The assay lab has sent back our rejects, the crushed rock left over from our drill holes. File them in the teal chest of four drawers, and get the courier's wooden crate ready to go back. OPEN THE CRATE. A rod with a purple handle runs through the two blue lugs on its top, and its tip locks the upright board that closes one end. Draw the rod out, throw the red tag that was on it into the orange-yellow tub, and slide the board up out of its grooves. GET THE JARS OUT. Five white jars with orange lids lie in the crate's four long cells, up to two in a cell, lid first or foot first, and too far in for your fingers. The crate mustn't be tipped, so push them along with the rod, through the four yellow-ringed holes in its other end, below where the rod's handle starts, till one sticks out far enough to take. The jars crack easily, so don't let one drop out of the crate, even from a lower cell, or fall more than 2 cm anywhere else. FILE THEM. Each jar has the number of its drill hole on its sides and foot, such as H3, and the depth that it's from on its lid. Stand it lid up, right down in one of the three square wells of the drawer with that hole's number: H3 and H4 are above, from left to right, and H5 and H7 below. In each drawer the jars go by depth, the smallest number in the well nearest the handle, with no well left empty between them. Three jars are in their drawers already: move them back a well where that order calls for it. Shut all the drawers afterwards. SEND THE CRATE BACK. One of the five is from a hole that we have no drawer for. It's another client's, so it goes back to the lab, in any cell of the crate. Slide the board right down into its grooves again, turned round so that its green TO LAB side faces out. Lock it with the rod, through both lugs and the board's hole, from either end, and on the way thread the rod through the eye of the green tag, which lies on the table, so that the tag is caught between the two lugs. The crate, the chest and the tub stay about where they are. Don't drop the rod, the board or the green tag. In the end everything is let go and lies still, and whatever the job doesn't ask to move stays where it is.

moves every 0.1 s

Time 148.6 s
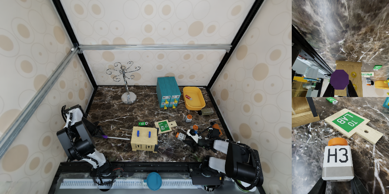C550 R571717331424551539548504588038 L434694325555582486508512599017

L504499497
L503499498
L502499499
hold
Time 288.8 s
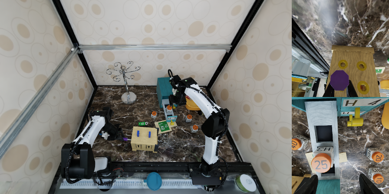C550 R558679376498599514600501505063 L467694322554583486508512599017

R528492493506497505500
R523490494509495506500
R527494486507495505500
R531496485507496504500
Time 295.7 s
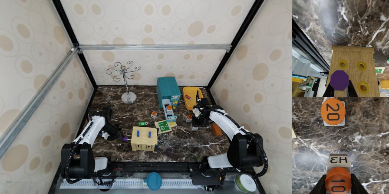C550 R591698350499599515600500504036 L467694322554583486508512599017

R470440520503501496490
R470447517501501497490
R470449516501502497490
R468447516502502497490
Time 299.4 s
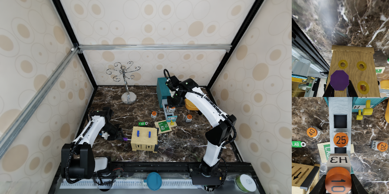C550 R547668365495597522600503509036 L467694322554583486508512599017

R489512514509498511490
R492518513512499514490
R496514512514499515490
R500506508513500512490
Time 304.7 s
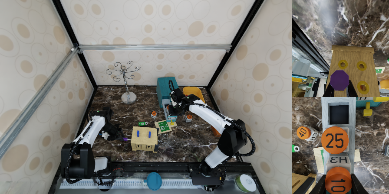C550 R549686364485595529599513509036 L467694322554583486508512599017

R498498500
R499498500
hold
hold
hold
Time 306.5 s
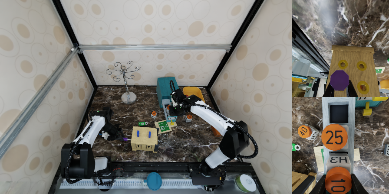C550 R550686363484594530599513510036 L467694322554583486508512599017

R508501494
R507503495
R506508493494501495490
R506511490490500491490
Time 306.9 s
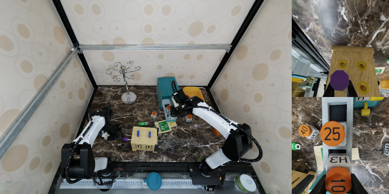C550 R551685361483593532598514510036 L467694322554583486508512599017

R506512490486500486490
R506512491483500482490
R503513495485500485490
R501512498488501489490
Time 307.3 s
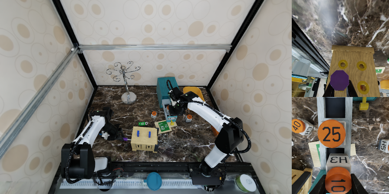C550 R551685362493597522599505510036 L467694322554583486508512599017

R501512500491501493490
R500512501493501494490
R499512503494501495490
R497512505495501496490
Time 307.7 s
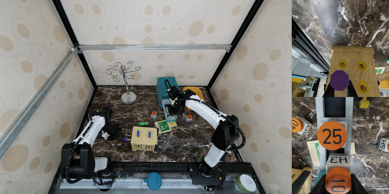C550 R551685362496598518599503510036 L467694322554583486508512599017

R496512507495501497490
R495512508496501497490
R496512507497501498490
R497512505497501498490
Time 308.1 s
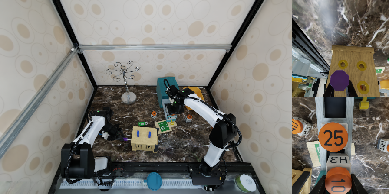C550 R550685363497599517600502510036 L467694322554583486508512599017

R497512504497501498490
R497512504497501498490
R497512504497501498490
R497512504497501498490
R498512502497501499490
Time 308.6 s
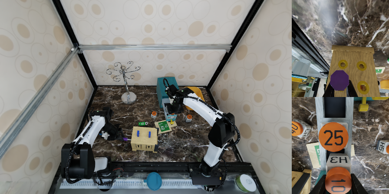C550 R550685365498598517600501510036 L467694322554583486508512599017

R499511499497501499490
R499511498497501499490
R499512498497501499490
R501508496495501498490
R502504494494501497490
R501499495494501497490
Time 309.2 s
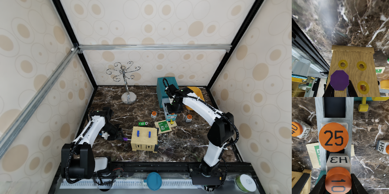C550 R550685365499599516600500510036 L467694322554583486508512599017

R501494495495501498490
R499489496497501499490
R498483498500501501490
R498485498
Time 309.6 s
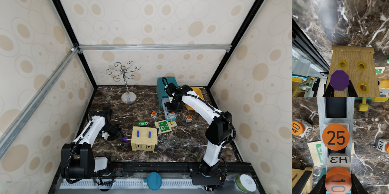C550 R549683365499599514600500510036 L467694322554583486508512599017

R499491497
R500496496
R500496496
R499496497
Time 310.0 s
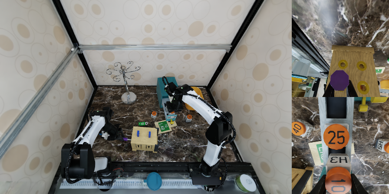C550 R549682365498599514600500509036 L467694322554583486508512599017

R499496497
R499496498
R499496499
R500496500
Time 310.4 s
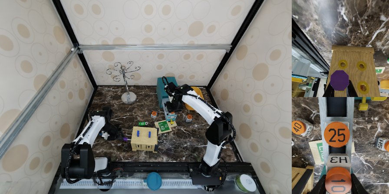C550 R549682364499599514600500509036 L467694322554583486508512599017

R500497500
hold
hold
R495497507506500506490
R492496512511500510490
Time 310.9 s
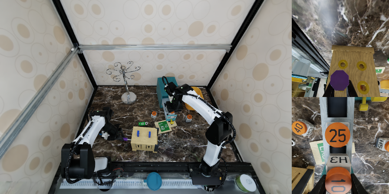C550 R548681365497599515600502509036 L467694322554583486508512599017

R492496513512500511490
R497496507511501509490
R500496504510501508490
R503499500508501506490
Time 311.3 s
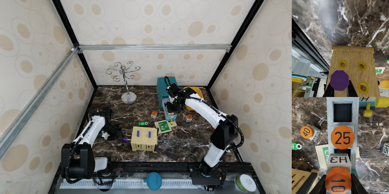C550 R547682365490597522599508509036 L467694322554583486508512599017

R504499499507501505490
R503499500507501504490
R504500500506501504490
R505500499506501504490
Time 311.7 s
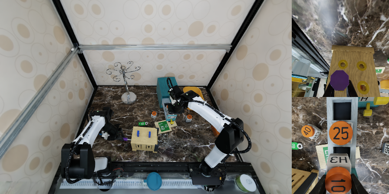C550 R548682363487596527599511510036 L467694322554583486508512599017

R504500500504501503490
R504501500503501502490
R503501502
R503501502
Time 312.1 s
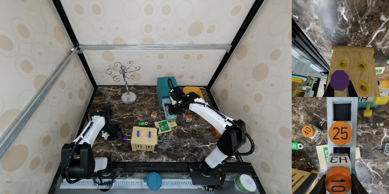C550 R548682363486595528599512510036 L467694322554583486508512599017

R503500502
R503500502
R503499502
R502499502
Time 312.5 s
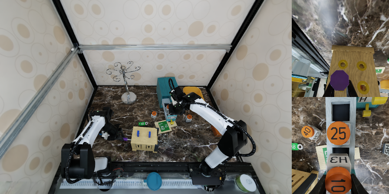C550 R549682363486595529599512509036 L467694322554583486508512599017

hold
hold
hold
hold
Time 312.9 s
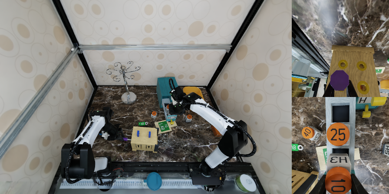C550 R549682363485594530599513509036 L467694322554583486508512599017

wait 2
R498500506
R497499512501499500490
R495499515
R494499514
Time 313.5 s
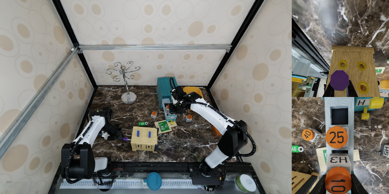C550 R549681365485594531599513508036 L467694322554583486508512599017

R494501511
R496506507
R497509505
R497512505
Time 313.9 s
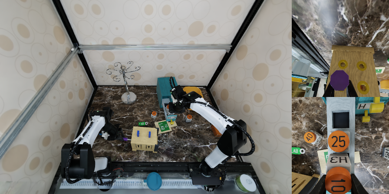C550 R548681366484593532599514508036 L467694322554583486508512599017

R498515503498498498490
R500516499497499498490
R501515498497499498490
R501513498498499498490
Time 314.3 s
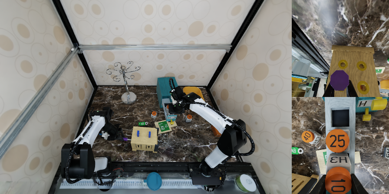C550 R549683365484594531599514508036 L467694322554583486508512599017

R500509500
R499505501
R499504502
R499504502
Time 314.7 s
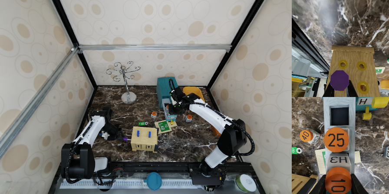C550 R549685365485594530599513508036 L467694322554583486508512599017

R499504501
R500504501
R500504501
R500504501
R500504500
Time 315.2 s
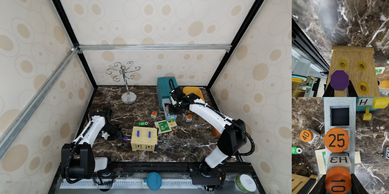C550 R549685365485594531599513509036 L467694322554583486508512599017

R500504500
R500503500
hold
hold
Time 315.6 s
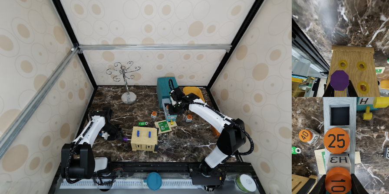C550 R549685365485594530599513509036 L467694322554583486508512599017

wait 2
R502499498
R504497496501500501490
R505497493
R507496491
R508492490
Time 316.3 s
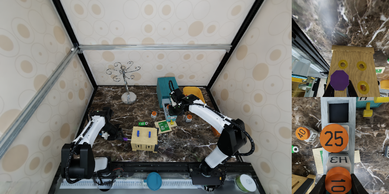C550 R549687364485594530599513510036 L467694322554583486508512599017

R510493488502500501490
R509493489
R509493492
R510496489496501495490
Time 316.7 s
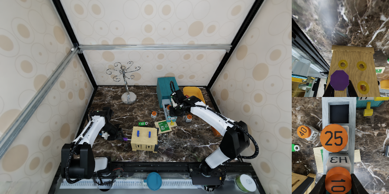C550 R550687363484594531598514510036 L467694322554583486508512599017

R511499485491501491490
R511500484487500487490
R511501486484500483490
R509503490486501485490
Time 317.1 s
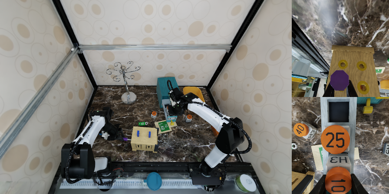C550 R549687363490597524599508510036 L467694322554583486508512599017

R508503492489501488490
R508502494492502492490
R506500496494502494490
R505499497495502495490
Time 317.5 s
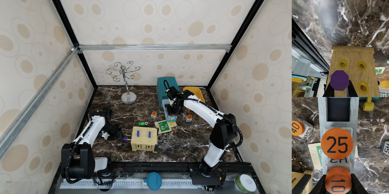C550 R549688364494598518599504510036 L467694322554583486508512599017

R504500499496502495490
R503500501496502496490
R502500501497502496490
R503500500497502497490
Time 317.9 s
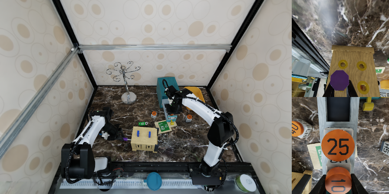C550 R548688365496599516599502510036 L467694322554583486508512599017

R503500498498502498490
R503500497498502498490
R503500497498502498490
R503500497498502498490
R503500497498502498490
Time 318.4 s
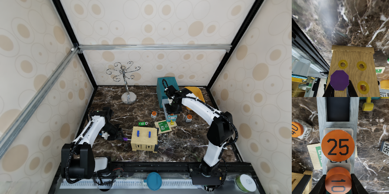C550 R548688365497599516600502509036 L467694322554583486508512599017

R503500497
R503500498
R503500498
R503500498
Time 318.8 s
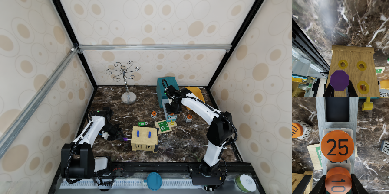C550 R548688365497599515600502508036 L467694322554583486508512599017

R503500498
R503500498
R502500498
R502500498
R502500498
R502500499
R502500500
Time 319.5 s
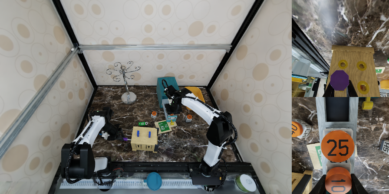C550 R548688365498599515600501509036 L467694322554583486508512599017

hold
hold
hold
hold
R501500500500500500519
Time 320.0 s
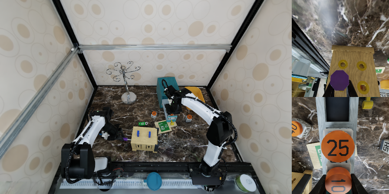C550 R548688364498599515600501509036 L467694322554583486508512599017

R501500500500500500519
R499500501500499500514
R494500503501499503500
R492499504502499504500
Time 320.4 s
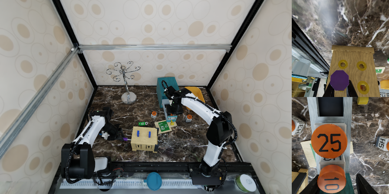C550 R551688363502599513600497509053 L467694322554583486508512599017

R492499504502499504500
R498490495498500501500
R505481486494501499500
R502466490498504498510
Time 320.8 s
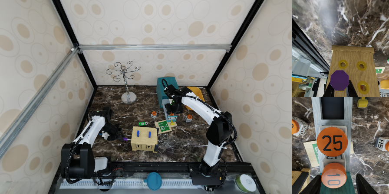C550 R550684364501599514600498508056 L467694322554583486508512599017

R498457495502507497510
R485468503507512496506
R475482507511515495500
R480498504508513495500
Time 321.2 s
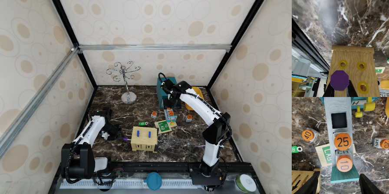C550 R543674366503597522600497500064 L467694322554583486508512599017

R478505507509516495500
R475503513513518497500
R476499515514517498500
R471504515516517500500
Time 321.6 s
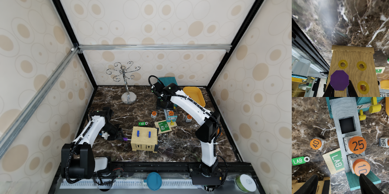C550 R534676368509595530599495486064 L467694322554583486508512599017

R470507518518518502500
R475507518516516502500
R477516516516516501500
R481524513516518500500
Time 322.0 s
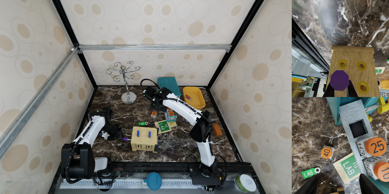C550 R526680371514590541596498472064 L467694322554583486508512599017

R484527510515517499500
R481532509514517499500
R480530510514516500500
R483524510513515501500
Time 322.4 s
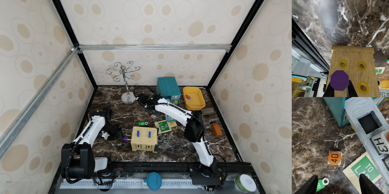C550 R519691373521586547591500459064 L467694322554583486508512599017

R491519508510511500500
R498513507507507499500
R502510506505505498500
R504512504503503497500
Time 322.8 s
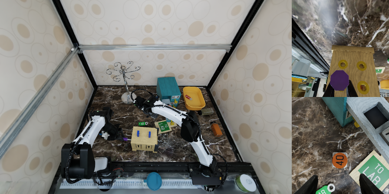C550 R517695374523584550588504453064 L467694322554583486508512599017

R505515502501502495500
R506517501501502495500
R507516501500502495500
R507515501500502495500
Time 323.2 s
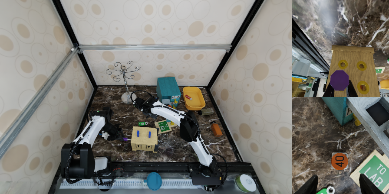C550 R517698374524584549588503452064 L467694322554583486508512599017

R507515501500502495500
R506513501501501495500
R506510500501501495500
R506507500501501496500
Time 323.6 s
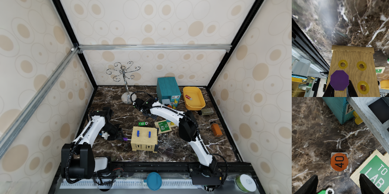C550 R517700374525584549588502452064 L467694322554583486508512599017

R507506501501501496500
R507506501501501496500
R507506500501501496500
R505505500501501496500
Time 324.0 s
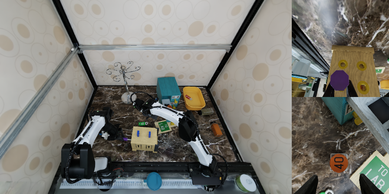C550 R518701375526583549588501452064 L467694322554583486508512599017

R504503500
R502502500
hold
hold
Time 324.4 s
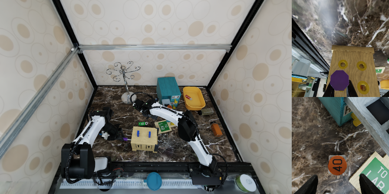C550 R518702375528582550587500451064 L467694322554583486508512599017

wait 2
R501507502
R502513505
R502518507
R500514506
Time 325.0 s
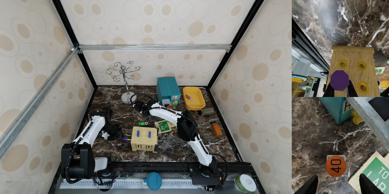C550 R519705375529582549587498451064 L467694322554583486508512599017

R499511508
R499507509
R500508510
R501509508
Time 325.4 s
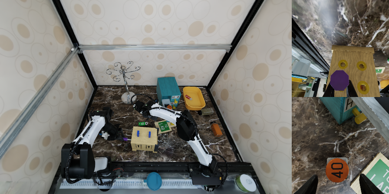C550 R519708376529582550587499451064 L467694322554583486508512599017

R501509508
R501509508
R500508508
R500506507
